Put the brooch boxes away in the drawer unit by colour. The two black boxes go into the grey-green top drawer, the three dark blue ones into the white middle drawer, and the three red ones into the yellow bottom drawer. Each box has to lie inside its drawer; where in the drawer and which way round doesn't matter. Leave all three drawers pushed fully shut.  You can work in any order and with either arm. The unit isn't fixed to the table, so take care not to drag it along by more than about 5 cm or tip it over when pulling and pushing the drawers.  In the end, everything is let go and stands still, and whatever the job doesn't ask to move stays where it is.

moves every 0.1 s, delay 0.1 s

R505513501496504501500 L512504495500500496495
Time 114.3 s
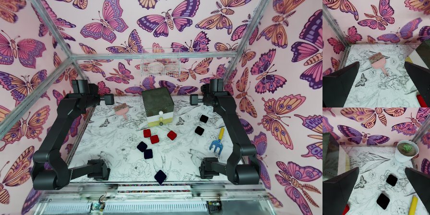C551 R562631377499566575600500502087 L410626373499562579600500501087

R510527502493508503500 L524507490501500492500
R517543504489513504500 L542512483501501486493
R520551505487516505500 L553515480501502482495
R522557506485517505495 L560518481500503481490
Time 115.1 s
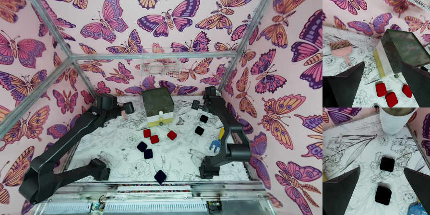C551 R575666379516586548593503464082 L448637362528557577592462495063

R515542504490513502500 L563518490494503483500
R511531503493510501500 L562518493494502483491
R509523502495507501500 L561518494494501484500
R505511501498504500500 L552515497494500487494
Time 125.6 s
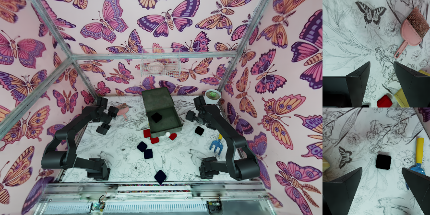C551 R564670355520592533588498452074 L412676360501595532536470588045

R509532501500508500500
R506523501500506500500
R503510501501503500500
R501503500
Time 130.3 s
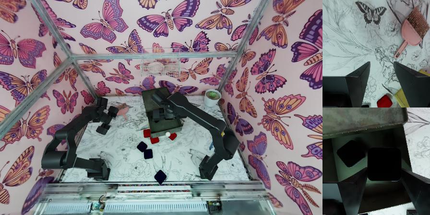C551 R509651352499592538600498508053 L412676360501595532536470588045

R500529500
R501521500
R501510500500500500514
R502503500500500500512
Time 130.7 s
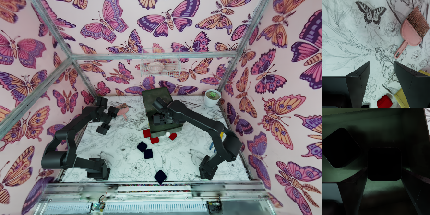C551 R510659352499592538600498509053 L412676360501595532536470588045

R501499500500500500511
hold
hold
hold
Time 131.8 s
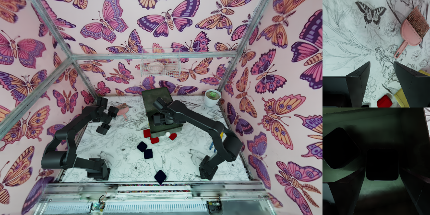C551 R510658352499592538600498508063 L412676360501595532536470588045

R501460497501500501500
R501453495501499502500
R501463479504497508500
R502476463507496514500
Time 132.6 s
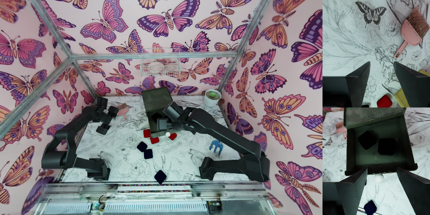C551 R511639332468581549595526518055 L412676360501595532537470588045

R504517476505500528494
R504522487504504528500
R499530501503506525495
R494533510503507522500
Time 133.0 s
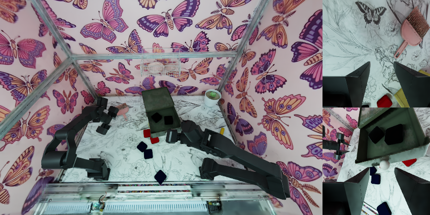C551 R513646324442560555578559519048 L412676360501595532537470588045

R487528514502504513500
R482520514501501505500
R484510517
R489506520499501500500
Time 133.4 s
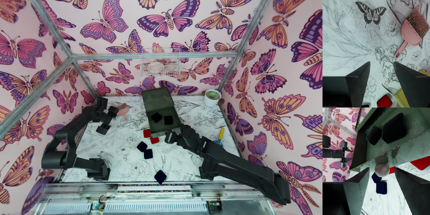C551 R508656329436548560569571517047 L412676360501595532537470588045

R491502529
R491501535
R490500542
R488500545
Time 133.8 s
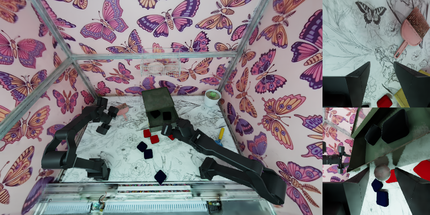C551 R503657343436549559569571515047 L412676360501595532537470588045

R488500547501499500500
R488500547
R490500541
R491500535
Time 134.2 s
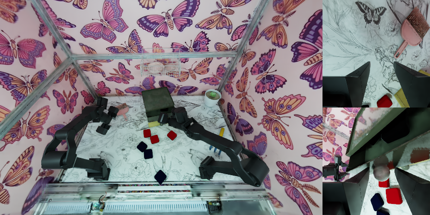C551 R498658361436549559569571516047 L412676360501595532537470588045

R494500526
R495500519
R497500510
R499501503
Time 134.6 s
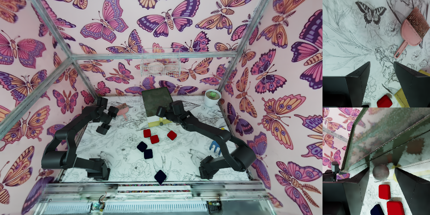C551 R496658369436549559569571516047 L412676360501595532537470588045

hold
hold
R508495491
R515490480
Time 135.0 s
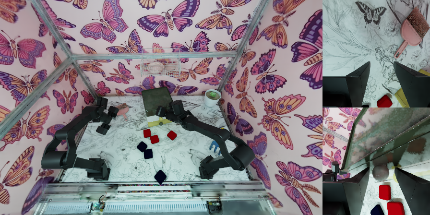C551 R497657368435549559568571516047 L412676360501595532537470588045

R519496476
R519506478
R514523488
R508535495
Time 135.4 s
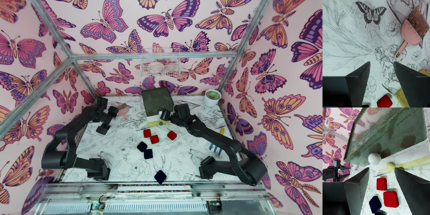C551 R505659360436549559569571516047 L412676360501595532537470588045

R504531499
R502523499
R501511500
R501505499
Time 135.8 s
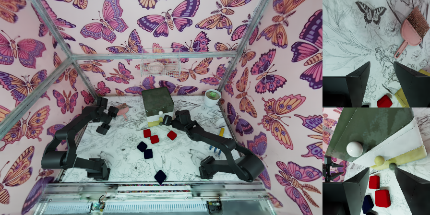C551 R506669360436549559569571516047 L412676360501595532537470588045

hold
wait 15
R491503507
R483506514
R478510518500499500495
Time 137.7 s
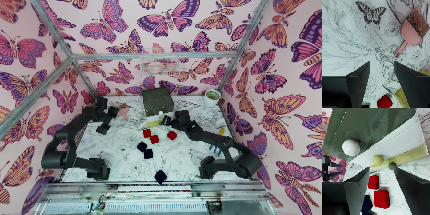C551 R502670362435549559569571517047 L412676360501595532537470588045

R479512520500500500495
R485509515
R490507509
R496504505499500500460
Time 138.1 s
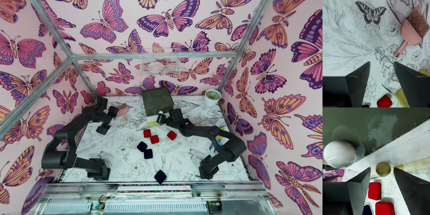C551 R496675368435549559569571517041 L412676360501595532537470588045

R498501503500500500460
R500500501500500500474
R500501500499500500476
R504501486500501500476
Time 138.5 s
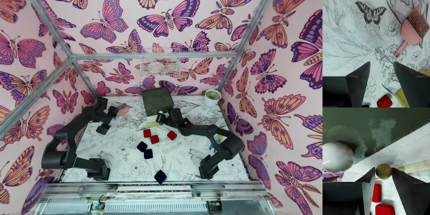C551 R495674368435549558569571517025 L412676360501595532537470588045

R508501471500501500476
R511502458
R512500453
R512500453
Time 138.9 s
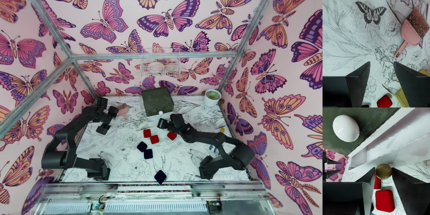C551 R499674356435549558569571517025 L412676360501595532537470588045

R513500455
R512499457
R511500459
R509500469
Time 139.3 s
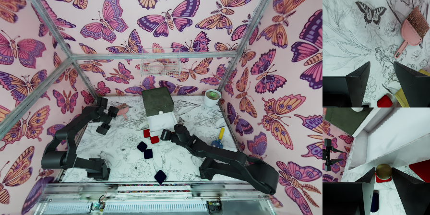C551 R504674335435549558569571517025 L412676360501595532537470588045

R507499478
R504498489500500500521
R502499496500500500521
R501499500501500500520
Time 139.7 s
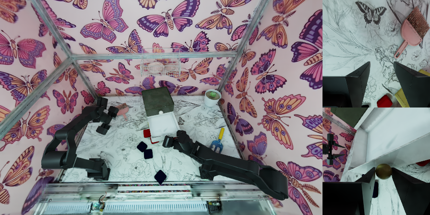C551 R506674330436549558569570517045 L412676360501595532537470588045

hold
hold
hold
hold
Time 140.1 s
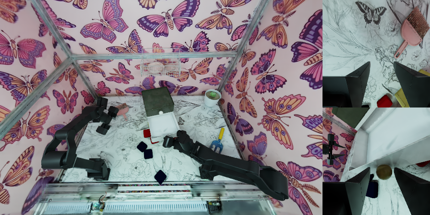C551 R506674330435549559569570517045 L412676360501595532537470588045

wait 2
R508493494501498498500
R516487486501496496500
R510491477506484486505
R502500472509474476505
R495505472512467473507
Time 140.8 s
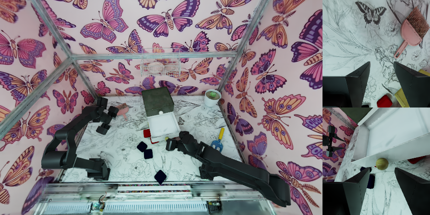C551 R510671324434555552574560530048 L412676360501595532537470588045

R493508472512466474500
R492509473512464476507
R491508472511462477500
R492508473511462480506
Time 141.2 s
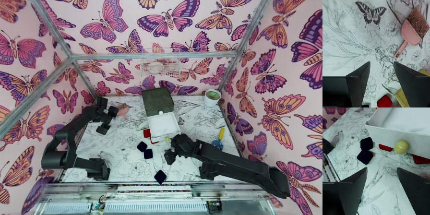C551 R507674311437573527559522578058 L412676360501595532537470588045

R493509472510460482500
R493509472509459484507
R492509472508458485505
R492509472507458487507
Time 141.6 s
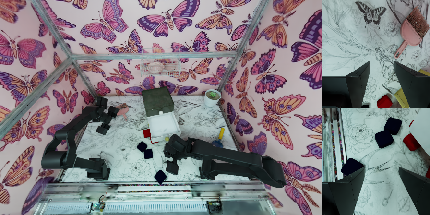C551 R504678300447585503509502600066 L412676360501595532537470588045

R492509472506457489500
R492509472504456492507
R492508471503455493500
R493508474501460495506
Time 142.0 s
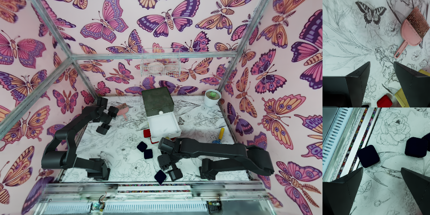C551 R501681289464591480450499587074 L412676360501595532537470588045

R493507476500464497500
R496504487499480499500
R499501495500492500500
hold
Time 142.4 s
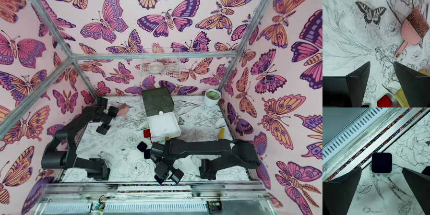C551 R500683282475592470425501566077 L412676360501595532537470588045

hold
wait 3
R496512500500501500500
R494525498500502499500
R496534499
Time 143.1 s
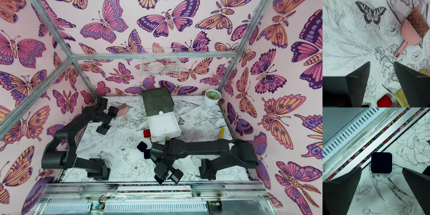C551 R499686282475592470425501567077 L412676360501595532537470588045

R498535500
R501526500
R500516500
R500507500500500501460
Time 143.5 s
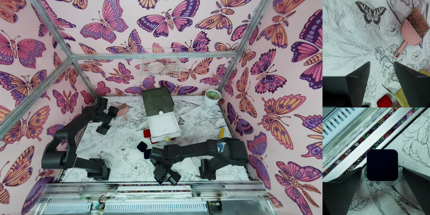C551 R499698282475592471427502568077 L412676360501595532537470588045

R501503500500500500460
R501501500500500500460
R500500500500500500460
R500501500500500500460
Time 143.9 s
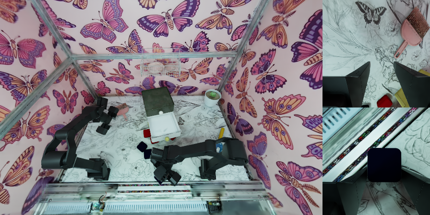C551 R499699282475592471427501568054 L412676360501595532537470588045

R500500500500500500460
hold
R500486500
R500472500
R501455512500509499490
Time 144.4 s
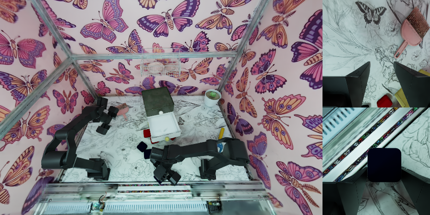C551 R498693282475592471427501568054 L412676360501595532537470588045

R504446524501518497490
R504447540501530497490
R506453548501537496490
R507458555501541495490
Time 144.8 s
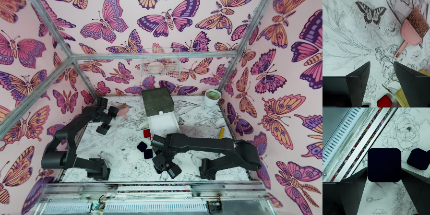C551 R500674296470594482456503590054 L412676360501595532537470588045

R507459556502542496490
R508464556501543497490
R508469555501544497490
R508476554501544498490
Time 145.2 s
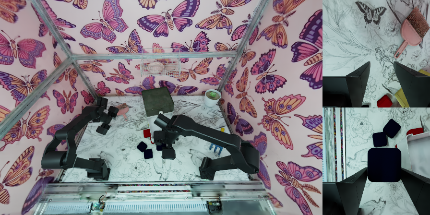C551 R502659319470595503514502599054 L412676360501595532537470588045

R508481553502544499490
R509491552503544501490
R509497551503544502490
R509506546503542503490
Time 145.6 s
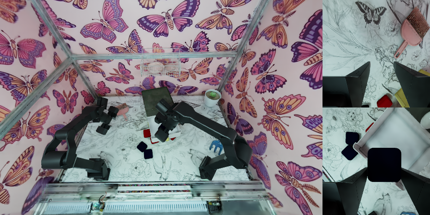C551 R505654337477595520563498578054 L412676360501595532537470588045

R508511542505540504490
R505512530504529504490
R504511521503521503490
R503506510501510501490
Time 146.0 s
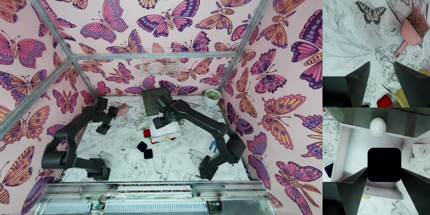C551 R507658352487593535592498540054 L412676360501595532537470588045

R501503503500503500490
hold
hold
hold
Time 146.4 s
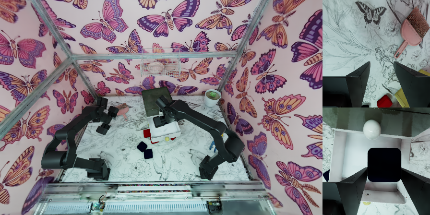C551 R508660353488593536594498534054 L412676360501595532537470588045

R499512499
R499524497500502500490
R498532503
R497532509
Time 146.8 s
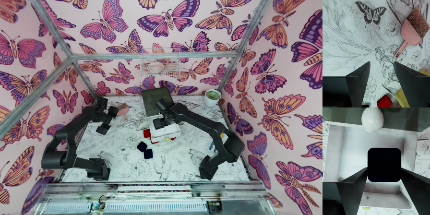C551 R507667353489593536594499533054 L412676360501595532537470588045

R496526517
R494519520
R496512517
R497508512
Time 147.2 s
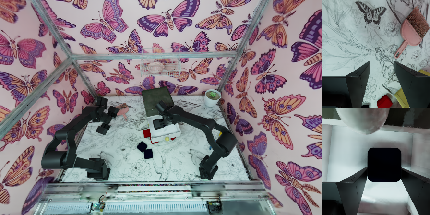C551 R506676359489593536595498533054 L412676360501595532537470588045

R499503505500500500514
R501501502500500500511
R501500501500499500511
hold
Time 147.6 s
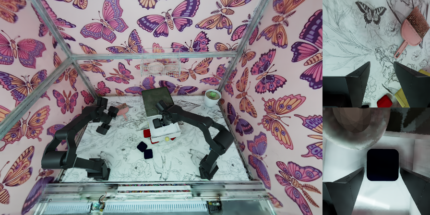C551 R506677361489593536595498533064 L412676360501595532537470588045

hold
hold
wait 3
R503494490
R504487481
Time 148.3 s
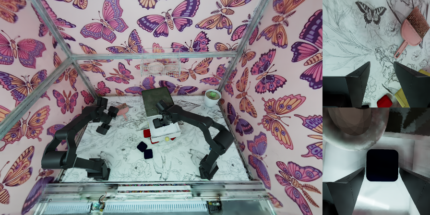C551 R506676360489593536594498534065 L412676360501595532537470588045

R505478478
R505472479
R502463483
R499457486
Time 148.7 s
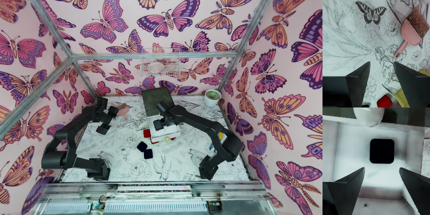C551 R508666352489593536594498534065 L412676360501595532537470588045

R492467471499501500500
R487480454498501500500
R479497443497500500505
R474505443498500500505
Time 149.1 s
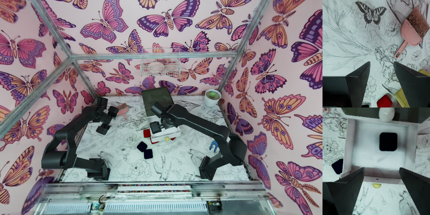C551 R503656336489593534594498533066 L412676360501595532537470588045

R469520448500502499506
R465530454501503499500
R464539465501505499505
R464543473502507500500
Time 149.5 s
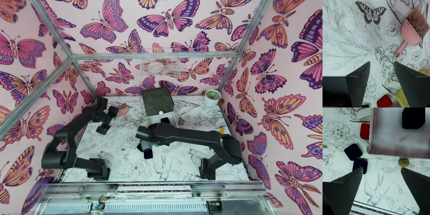C551 R489667317492593536595497530073 L412676360501595532537470588045

R470541482502507501500
R475536487502507501500
R482525493501506501500
R487518495501504500500
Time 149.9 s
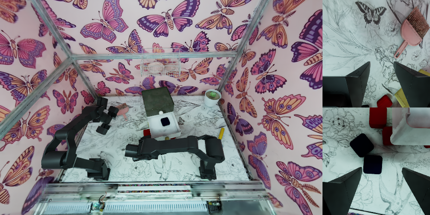C551 R480681312494592538598497522075 L412676360501595532537470588045

R493509498
R498503500
hold
hold
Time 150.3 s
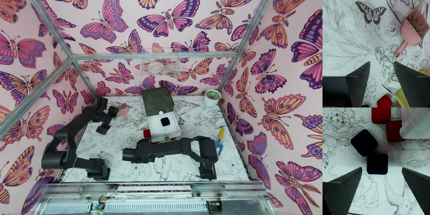C551 R478684311496592539598496519075 L412676360501595532537470588045

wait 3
R496511500501501501500
R493524499501502500500
R495531499
R498533499
R500524501
